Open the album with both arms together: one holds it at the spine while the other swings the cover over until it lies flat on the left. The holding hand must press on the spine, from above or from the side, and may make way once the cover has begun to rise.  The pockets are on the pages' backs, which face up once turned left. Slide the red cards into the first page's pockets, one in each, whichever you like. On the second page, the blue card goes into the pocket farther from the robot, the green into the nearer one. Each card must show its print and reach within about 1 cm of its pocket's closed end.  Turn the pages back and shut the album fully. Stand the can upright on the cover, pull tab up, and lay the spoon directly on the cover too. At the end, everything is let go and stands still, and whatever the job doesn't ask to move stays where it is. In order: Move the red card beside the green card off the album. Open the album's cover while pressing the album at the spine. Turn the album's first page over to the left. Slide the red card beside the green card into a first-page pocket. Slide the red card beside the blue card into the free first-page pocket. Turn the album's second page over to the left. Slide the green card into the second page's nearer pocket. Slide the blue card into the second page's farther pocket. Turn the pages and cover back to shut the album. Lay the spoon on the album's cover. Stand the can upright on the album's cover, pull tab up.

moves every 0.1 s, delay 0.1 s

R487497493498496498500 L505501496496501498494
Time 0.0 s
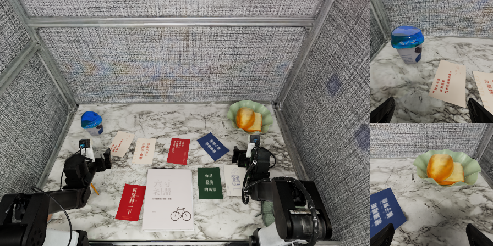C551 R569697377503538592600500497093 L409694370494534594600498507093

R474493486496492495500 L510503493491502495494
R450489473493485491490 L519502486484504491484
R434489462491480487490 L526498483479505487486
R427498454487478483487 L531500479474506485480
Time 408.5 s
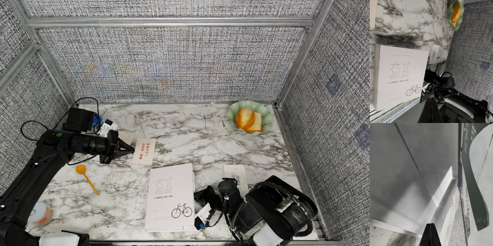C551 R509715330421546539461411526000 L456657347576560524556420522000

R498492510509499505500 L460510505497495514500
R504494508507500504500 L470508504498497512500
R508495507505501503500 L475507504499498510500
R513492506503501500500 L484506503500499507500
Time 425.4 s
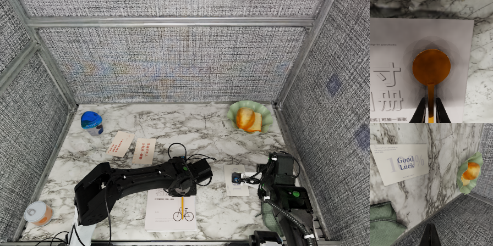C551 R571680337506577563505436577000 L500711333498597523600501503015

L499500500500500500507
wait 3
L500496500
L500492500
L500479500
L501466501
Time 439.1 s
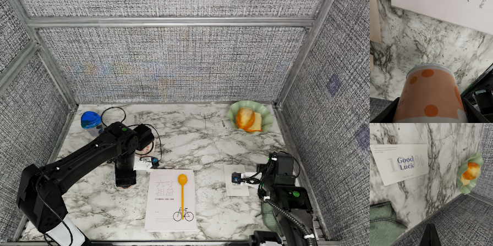C551 R571680337506577563505436577000 L448686335477597498526504403074

L531508485495496503490
L536508484495497503490
L530509485495498503490
L529511484495497503490
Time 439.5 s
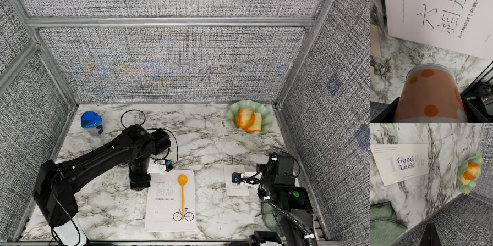C551 R571680337506577563505436577000 L460687332477597498525504403074

L529514484495497503490
L534517483495497504490
L528516485495498504490
L522520486495497503490
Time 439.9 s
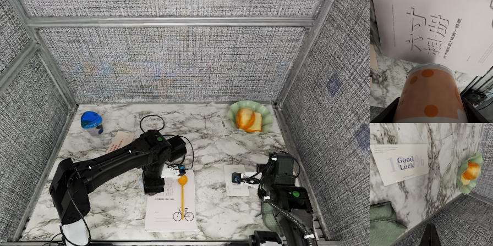C551 R571680337506577563505436577000 L472689329477597498525504403074

L514522489495497503490
L512524491496497503490
L511524494496498503490
L509523494497498503490
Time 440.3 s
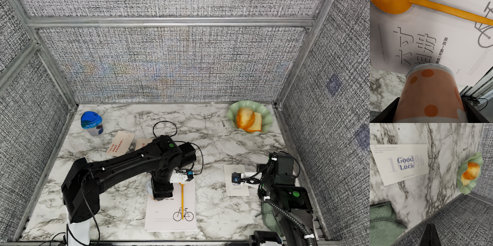C551 R571680337506577563505436577000 L478693326476597496526503403074

L505521495497498502490
L502520496497498502490
L499520496496499503490
L496523494495499504490
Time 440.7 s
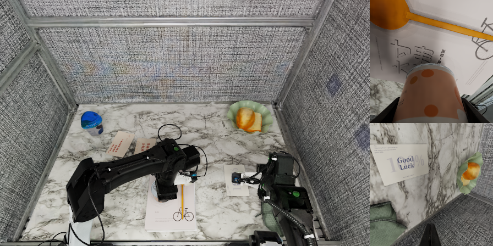C551 R571680337506577563505436577000 L481696326478598498527504404074

L494524493495500505490
L494522493495500505490
L494520493495500504490
L494519494496499504490
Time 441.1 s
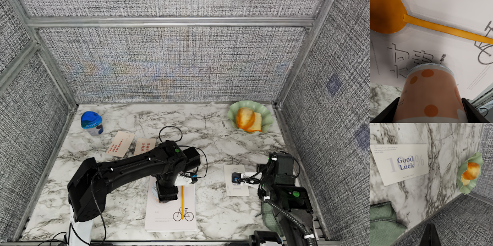C551 R571680337506577563505436577000 L481699326478597497527503404074

L493518493495499504490
L493515493495499505490
L494514493495500504490
L493514493495500505490
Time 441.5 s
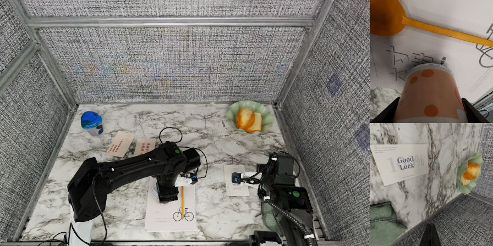C551 R571680337506577563505436577000 L481700326478598497527504404074

L493514493495500505490
L494512494496500504490
L495507495497500503490
L498502498
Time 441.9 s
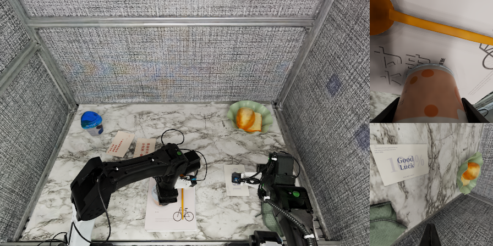C551 R571680337506577563505436577000 L480703325475597494527501404074

hold
hold
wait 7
L499501499500500500514
L499501500500500500511
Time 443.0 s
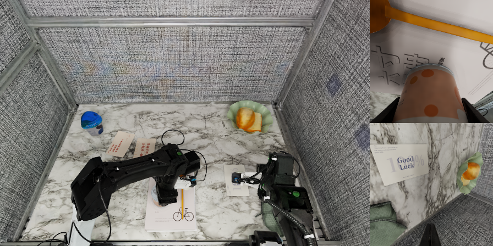C551 R571680337506577563505436577000 L480703325474596494527501404074

L499501500500500500517
L501501500500500500507
L501501501500500499505
hold
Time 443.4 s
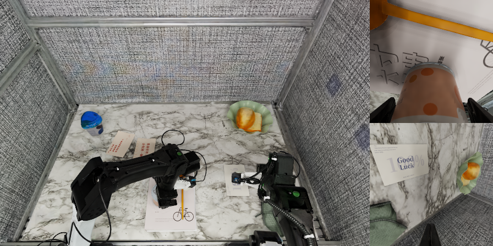C551 R571680337506577563505436577000 L479703325474596493527501404091

hold
L502501501
L502496501
L502491501501500497500
L503478501502500493500
L503464501503500490500
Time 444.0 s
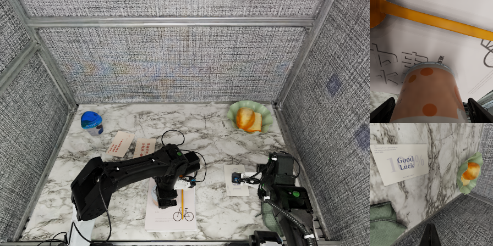C551 R571680337506577563505436577000 L479703324473596493527500404092

L503446501505500484500
L503432503507500480500
L485439506508493481500
L466453509507487484500
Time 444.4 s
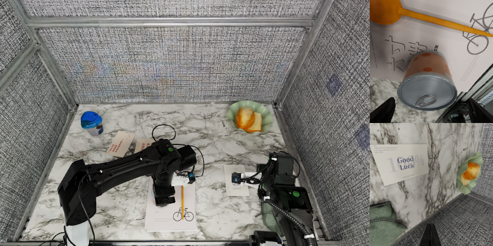C551 R571680337506577563505436577000 L480692324485599497527501404092

L445467510506480487500
L437475511506477488500
L437475512508476487500
L439473513509475486500
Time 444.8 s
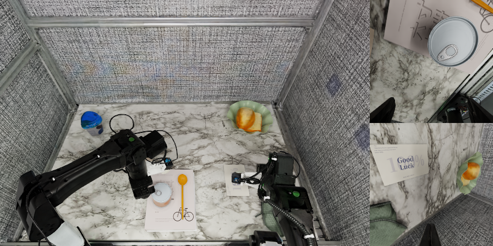C551 R571680337506577563505436577000 L461682326496600500546501411092

L447475512509478487500
L455478511508482488500
L468484507506488491500
L477487505505492493500
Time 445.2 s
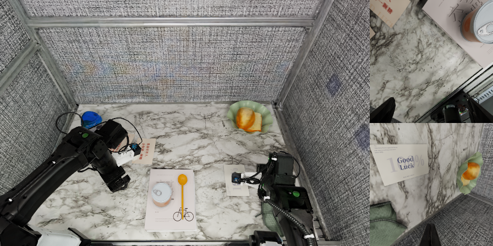C551 R571680337506577563505436577000 L442675330506600507568501427092

L489491502504497495500
L496493501504500496500
L500494501503501497500
L501494501503500497500
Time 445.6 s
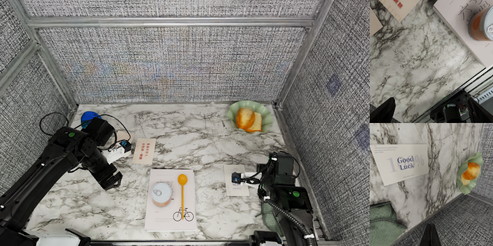C551 R571680337506577563505436577000 L437674330509599508572500430092

L501494502504500497500
L500494502504500497500
L500494503504500498500
L501496503503500498500
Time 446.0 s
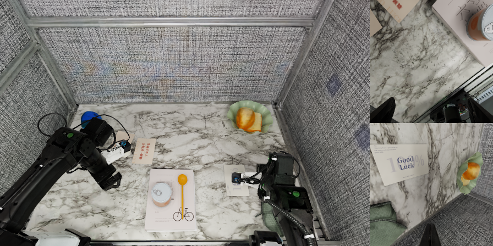C551 R571680337506577563505436577000 L437673330510599509571499430092

L502498503
L501499503
L501499502
L500500502
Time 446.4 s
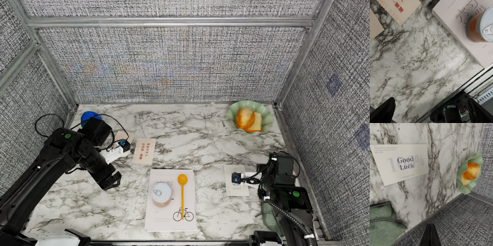C551 R571680337506577563505436577000 L438672330511599511571500430092

hold
hold
hold
hold
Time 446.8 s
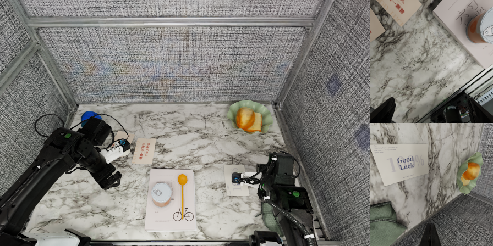C551 R571680337506577563505436577000 L438672331512599512571500430092

R500500500500500500540
R500500500500500500540
R500500500500500500540
R500500500500500500540
R500500500500500500540
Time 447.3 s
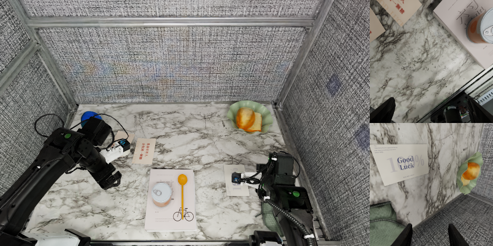C551 R571680337506577563505436577056 L438672331512599512571500430092

R500500500500500500526
R500500500500500500510
hold
hold
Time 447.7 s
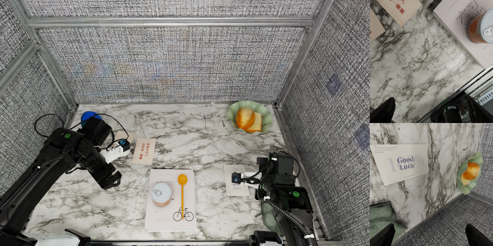C551 R571680337506577563505436577092 L438672331512599512571500430092

hold
hold
hold
hold
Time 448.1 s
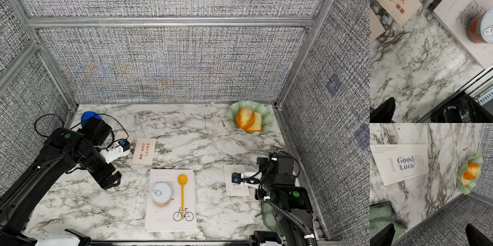C551 R571680337506577563505436577092 L438672331512599512571500430092

hold
hold
hold
hold
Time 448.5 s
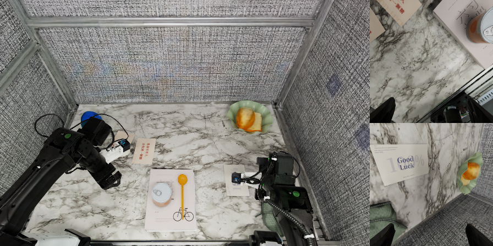C551 R571680337506577563505436577092 L438672331512599512571500430092

hold
hold
hold
hold
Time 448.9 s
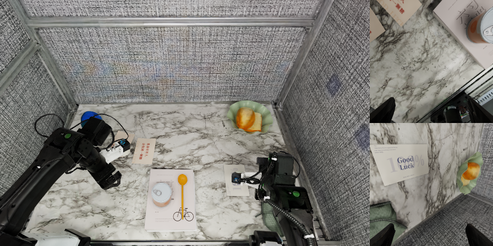C551 R571680337506577563505436577092 L438672331512599512571500430092

done
